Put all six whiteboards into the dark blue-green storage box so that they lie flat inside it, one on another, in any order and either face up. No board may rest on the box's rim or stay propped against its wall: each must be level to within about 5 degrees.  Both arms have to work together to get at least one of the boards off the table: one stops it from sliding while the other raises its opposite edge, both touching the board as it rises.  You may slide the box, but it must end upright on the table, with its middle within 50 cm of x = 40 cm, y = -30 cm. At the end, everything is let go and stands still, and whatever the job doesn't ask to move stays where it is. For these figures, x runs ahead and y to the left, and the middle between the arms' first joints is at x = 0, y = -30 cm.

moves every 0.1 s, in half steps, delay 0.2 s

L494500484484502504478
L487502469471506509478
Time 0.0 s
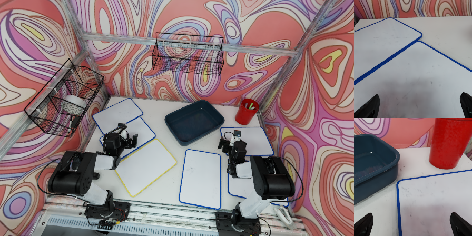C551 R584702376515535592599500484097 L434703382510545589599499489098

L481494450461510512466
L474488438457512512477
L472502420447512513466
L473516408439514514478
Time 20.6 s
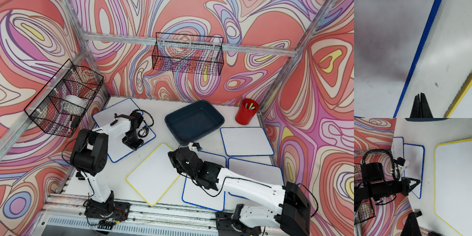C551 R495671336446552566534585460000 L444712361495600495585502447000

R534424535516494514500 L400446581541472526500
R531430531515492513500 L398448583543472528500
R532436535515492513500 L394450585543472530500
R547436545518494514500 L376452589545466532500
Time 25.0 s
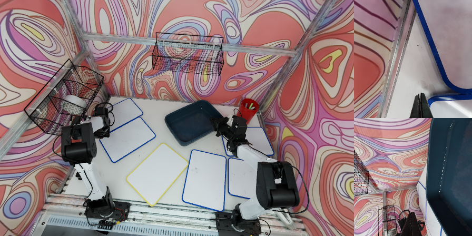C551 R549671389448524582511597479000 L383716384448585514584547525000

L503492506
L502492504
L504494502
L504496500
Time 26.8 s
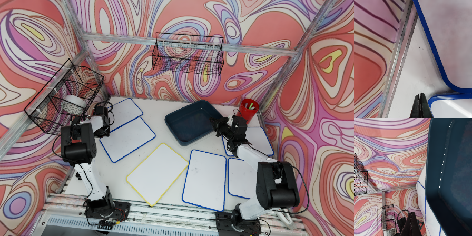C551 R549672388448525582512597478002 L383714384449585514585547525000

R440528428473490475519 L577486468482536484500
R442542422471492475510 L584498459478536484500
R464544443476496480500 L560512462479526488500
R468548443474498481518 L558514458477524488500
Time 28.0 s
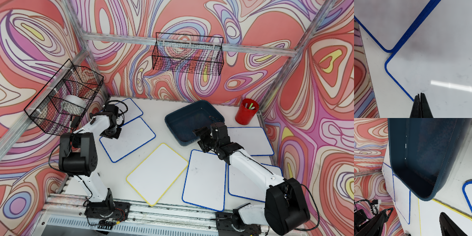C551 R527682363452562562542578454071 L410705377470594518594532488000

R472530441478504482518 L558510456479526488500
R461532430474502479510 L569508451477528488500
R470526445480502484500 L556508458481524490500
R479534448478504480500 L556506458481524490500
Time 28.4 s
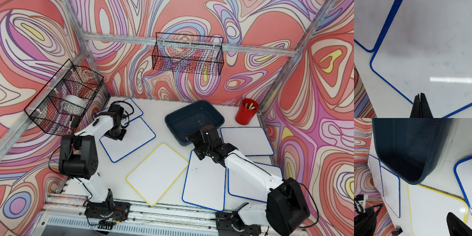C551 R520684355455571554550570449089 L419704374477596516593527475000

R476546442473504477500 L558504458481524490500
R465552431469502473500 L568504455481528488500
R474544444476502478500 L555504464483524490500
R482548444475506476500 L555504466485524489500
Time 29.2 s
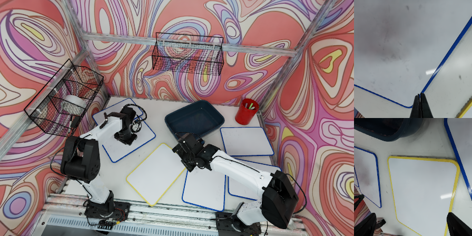C551 R506690338464586537563551442089 L437703365489599509587514452000

R486552439475504472500 L536524476483524488500
R473558430473502469500 L538532476483528488500
R482550442477502474500 L530532479483524490500
R495556448475504472500 L520548482485518493500
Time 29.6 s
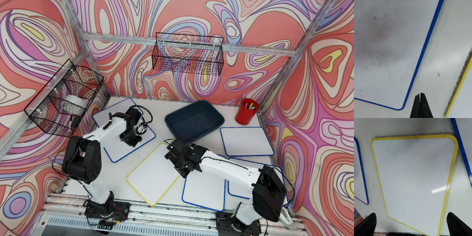C551 R499694330470592527569540440089 L445703363496600506582507443000

R503558453475504470500 L510560483486510497500
R499560454473500469500 L504566483486508499500
R506564457477500474500 L502566484486506501500
R516558464484502482500 L503560486488506501500
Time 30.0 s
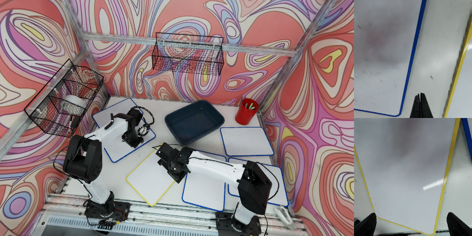C551 R494700325478596518573528438089 L447705362499600504578503438000

R521552474488504485500 L503556486490506501500
R522550478491504487500 L503552486490506501500
R520552478491502489500 L502544484488506501500
R520554478491502489500 L500538484488504501500
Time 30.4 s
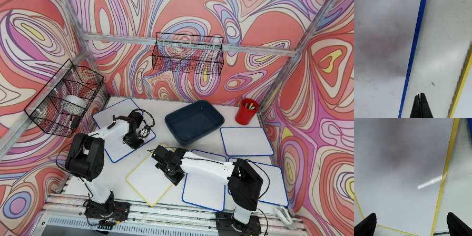C551 R493704323483598514575522438089 L447710362499600504578503437000

R520554478491502489500 L500534482488504501500
R518552480491502489500 L500534482488504501500
R520550480491502489500 L500534480488504501500
R520544480491502489500 L500534480486504501500
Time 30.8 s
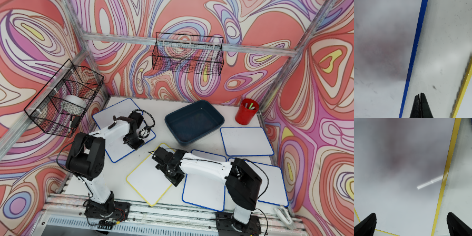C551 R493707323483598513575522437089 L448711362500600504578503437000

R522538480493502489500 L500530480488504501500
R522534480493504487500 L501516488492504501500
R522534480491504487500 L501504494
R524534479491502487500
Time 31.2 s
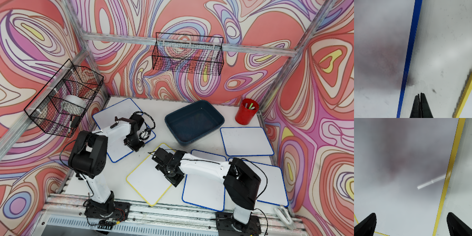C551 R492709323482597513575522437089 L448715361499600500577501436000

R524534479493502487500
R522530480493502489500
R516518484495502490500
R509508491497502494500
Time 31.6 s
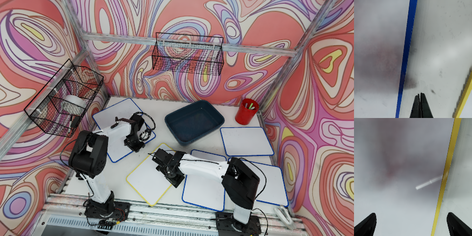C551 R494711322485598512575519437089 L448715360499600499576500435000

R506502495
hold
hold
hold
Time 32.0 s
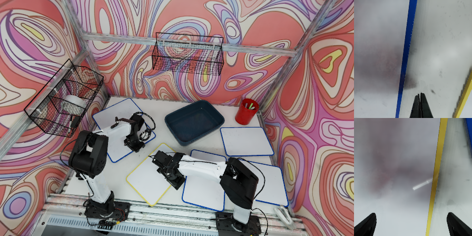C551 R495713320488599510575516436089 L448715360499600499576500435000

R500506502
R500514502
R500520502
R500522502
R494518505
R493516507
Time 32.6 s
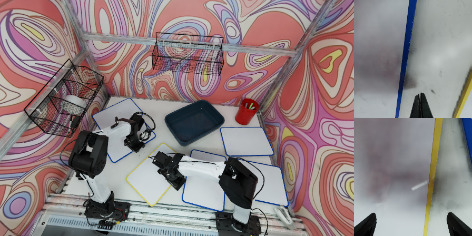C551 R496716319490599509575514435089 L448715360499600499576500435000

R491512507
R493512507
R485504514
R478498518
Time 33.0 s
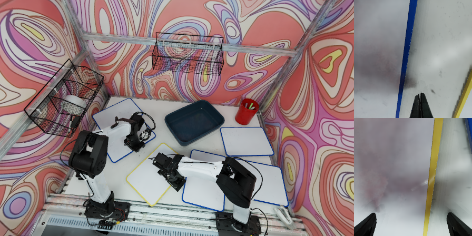C551 R496718319489599509575514436089 L448715360499600499576500435000

R467498528
R454498539
R448498545505500506500
R451498547505500506500
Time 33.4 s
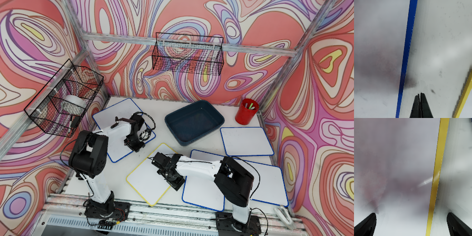C551 R494718320491599508575513435089 L448715360499600499576500435000

R456498543503500506500
R460498542505500506500
R466498540505500506500
R469498535505500508500
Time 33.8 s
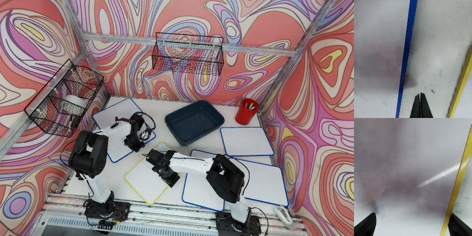C551 R488718324491599508576512436089 L448715360499600499576500435000

R484488524505500508500
R496478517505500508500
R503464510505500508500
R509450505505500506500
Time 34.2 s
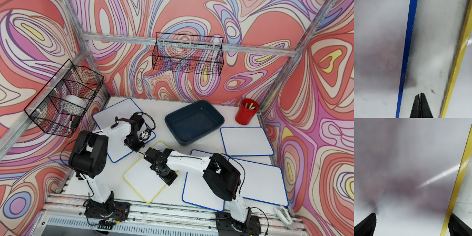C551 R486718326491599508576512436089 L448715360499600499576500435000

R509444505505500508500
R505442508505500508500
R503458510505500508500
R501476510505500506500
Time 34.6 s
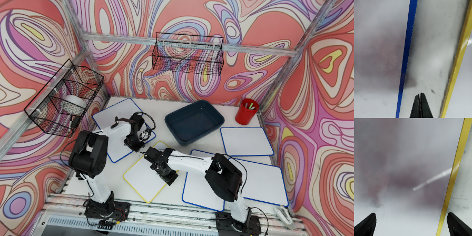C551 R487715325490599508575513436089 L448715360499600499576500435000

R499486512505500506500
R499492512505500506500
R499494510505500506500
R497490512505500506500
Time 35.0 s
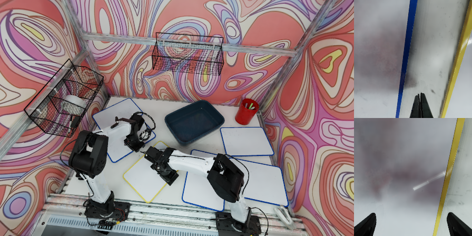C551 R488714325491599508576512436089 L448715360499600499576500435000

R495486515505500508500
R493484515505500508500
R493484515505500508500
R495484513505500506500
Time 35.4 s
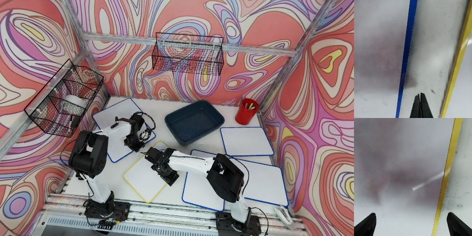C551 R488715325491599508575512436089 L448715360499600499576500435000

R497484512505500506500
R497486510
R497486508
R498490504
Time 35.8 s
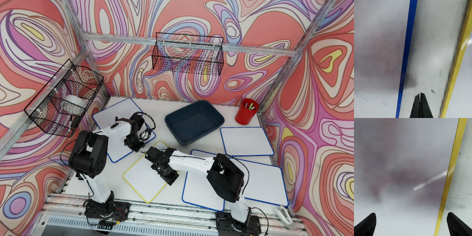C551 R487715325490599509575514435089 L448715360499600499576500435000

R500494500
hold
hold
hold
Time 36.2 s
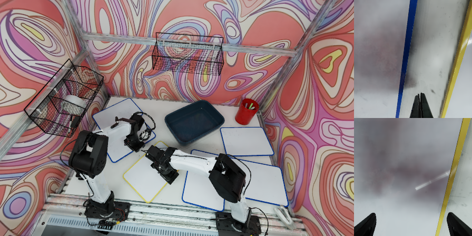C551 R487713326488599510575516436089 L448715360499600499576500435000

hold
R509502489
R518502478
R516502480
R505500489
R494504499
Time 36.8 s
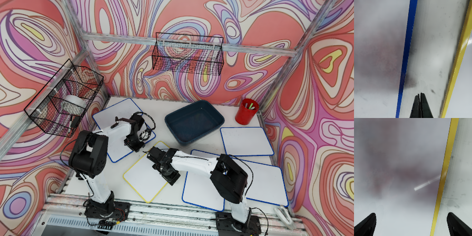C551 R490714325489599510575515436089 L448715360499600499576500435000

R494512497
R496518496
R496520496
R494522497
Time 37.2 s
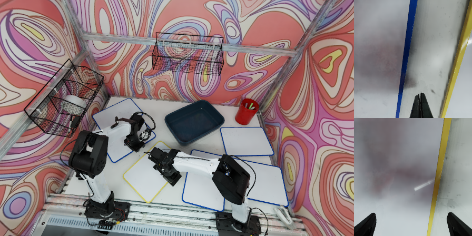C551 R490714324488599510575516436089 L448715360499600499576500435000

R494524497
R496524496
R498526496
R492520499
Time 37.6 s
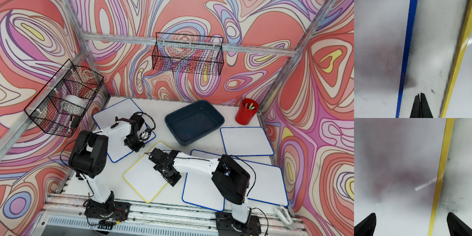C551 R490715325487599511575517436089 L448715360499600499576500435000

R486516503
R479514510
R472514517
R470516519496500496500
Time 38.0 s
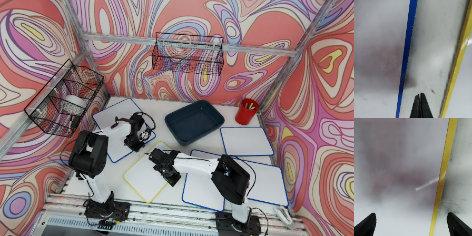C551 R489715325486598512575518436089 L448715360499600499576500435000

R474520517495500494500
R479520512495500492500
R485520510495500492500
R492520505495500492500
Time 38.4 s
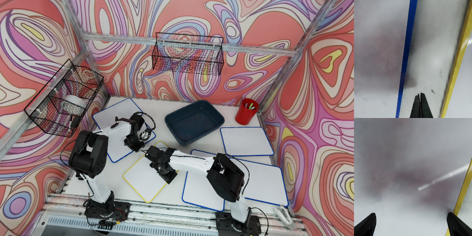C551 R484715328485598512575519436089 L448715360499600499576500435000

R498522502495500492500
R502522500495500492500
R500522500495500494500
R508512495495500494500
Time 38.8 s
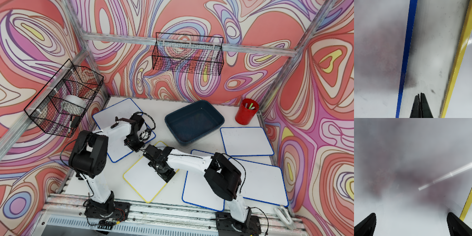C551 R483715329486598512575519436089 L448715360499600499576500435000

R515502488495500494500
R518486484495500494500
R522472482
R518464484
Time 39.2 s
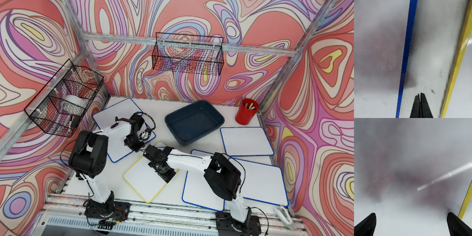C551 R483715329487598511575517436089 L448715360499600499576500435000

R511460489
R507478491
R503494494
R500502496
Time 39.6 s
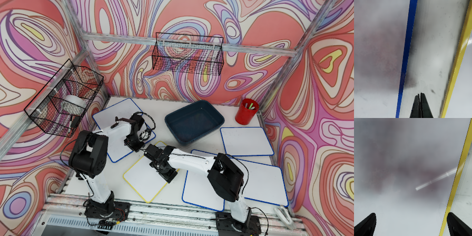C551 R486712327488599510575516436089 L448715360499600499576500435000

R500508496
R500510496
R500510496
R500506496
R500506496
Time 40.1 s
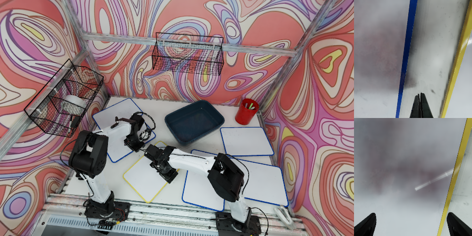C551 R486713327489599510575515436089 L448715360499600499576500435000

R500506496
R500504496
R500504496
R500502496
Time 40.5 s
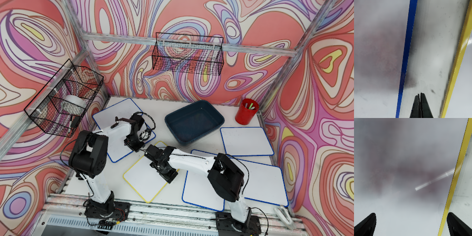C551 R486713327488599510575515436089 L448715360499600499576500435000

hold
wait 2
R513498487
R528498475
R526498477
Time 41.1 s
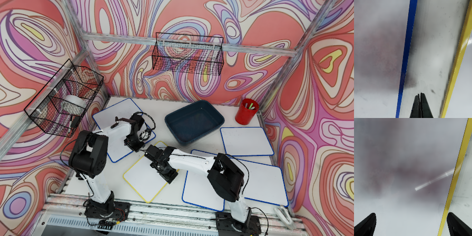C551 R487714327489599510575515436089 L448715360499600499576500435000

R509490489
R490492501503500508500
R488502501503500508500
R492508499
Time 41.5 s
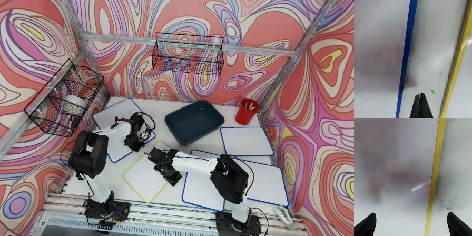C551 R491715324490599509575513436089 L448715360499600499576500435000

R494512497
R492512499
R492516499
R492514499
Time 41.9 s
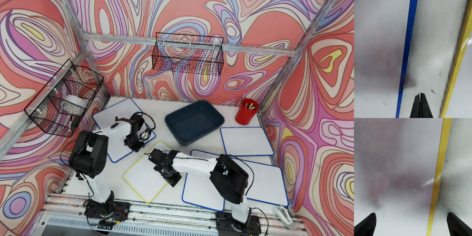C551 R491717324489599510575515436089 L448715360499600499576500435000

R492516499
R486512503
R479510508
R470508517
R462508524
R459508528
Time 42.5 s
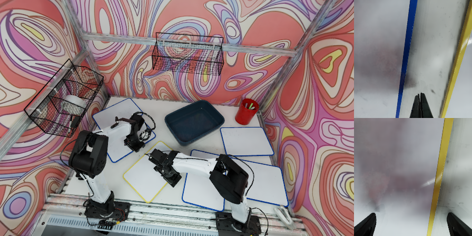C551 R490717324489599510575515436089 L448715360499600499576500435000

R462510526
R468510521
R472510521
R482510516
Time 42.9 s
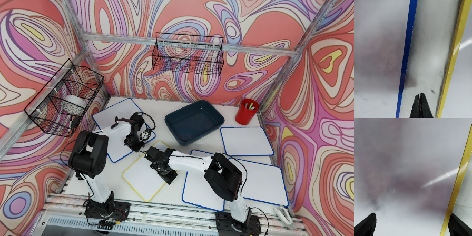C551 R485717328487599511575517436090 L448715360499600499576500435000

R487508511
R493506509
R493506509
R508500495
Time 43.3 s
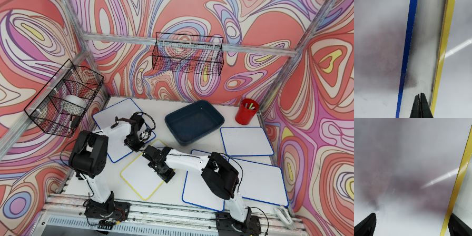C551 R483717329487599511575516436090 L448715360499600499576500435000

R522494484
R522494484
R520480484
R511464489
R507452491
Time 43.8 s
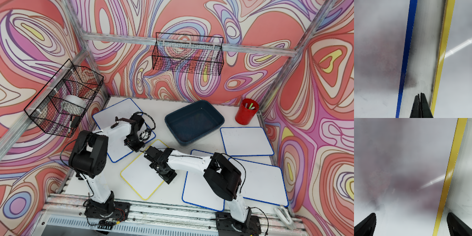C551 R485717327488599510575516436089 L448715360499600499576500435000

R503446494
R498460498
R494478501
R496492500
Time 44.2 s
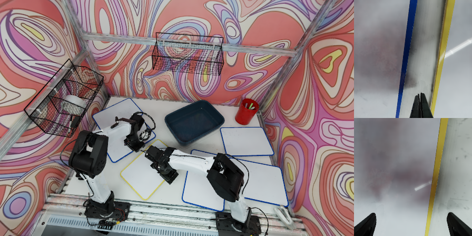C551 R487714327489599510575515436089 L448715360499600499576500435000

R494498501
R496500500
hold
hold
hold
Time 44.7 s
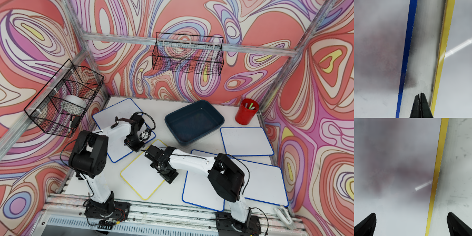C551 R486713327488599510575516436089 L448715360499600499576500435000

hold
R500506498 L500506500
R500514498 L500510500
R500518496 L500516500
R498520498 L500522498
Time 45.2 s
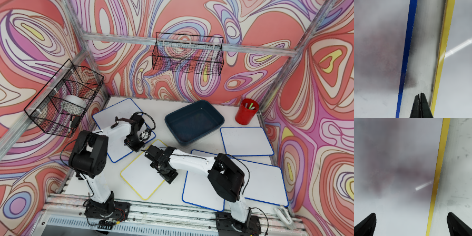C551 R486714327488599510575516436089 L448715360499600499576500435000

R496520500 L500524496
R496524500 L497526492
R496526498 L497524492
R498528498 L497524492
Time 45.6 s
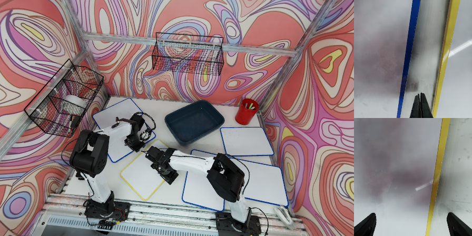C551 R487716327487599511575517436089 L448716361499600500576500435000

R498528498 L497520492
R500528498 L497516492
R498526500 L503510488
R496522502 L506506483
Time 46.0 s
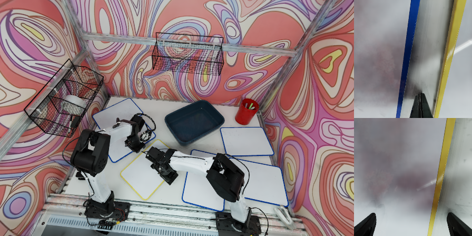C551 R486717327486598511575518436089 L448718361499600500576500435000

R496522500 L514506476
R496522500 L519506470
R496522500 L523506468
R496522500 L525502467
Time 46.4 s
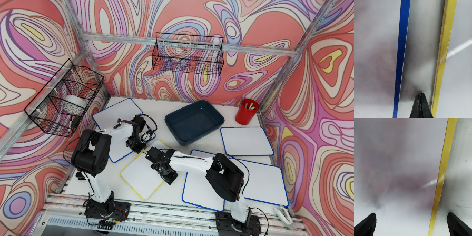C551 R486717327486598511575518436089 L450719360499600499575500434000

R496522500 L525502465
R496522500 L523502466
R496520500 L521502466
R496520500 L513502473498496496500
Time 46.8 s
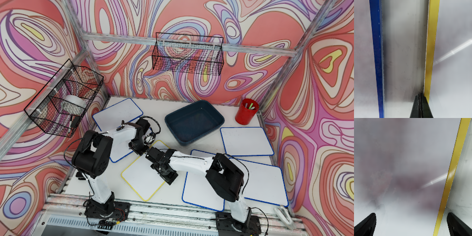C551 R486717327487598511575517436089 L454719357498600501575502434000

R490516503500500500500 L509502475496496496500
R487514507502500504500 L509504475495496494500
R487512507 L509504475495498494500
R485510512505500506500 L509504475495498494500
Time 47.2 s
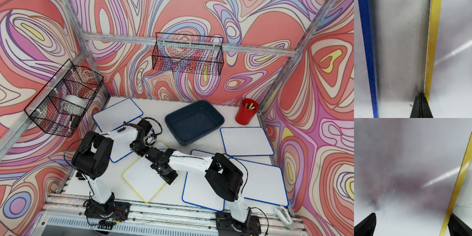C551 R486717327488599510575516436089 L455719356497600502576504435000

R479506514507500509500 L511502473495500494500
R479506514507500509500 L509502473493500495500
R479506514507500507500 L511504473493500495500
R479506514507500507500 L509504473493498493500
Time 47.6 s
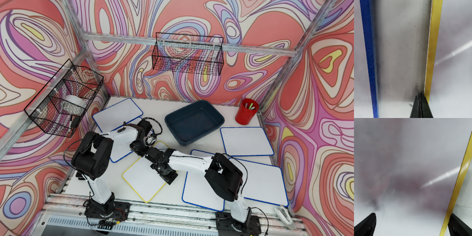C551 R486717327488599510575516436089 L455719356496600502576504435000

R479506514507500509500 L511504473493498493500
R480506516507500509500 L509502475493500493500
R481506514507500509500 L509504475489500495500
R479506514507500509500 L509504475489502495500
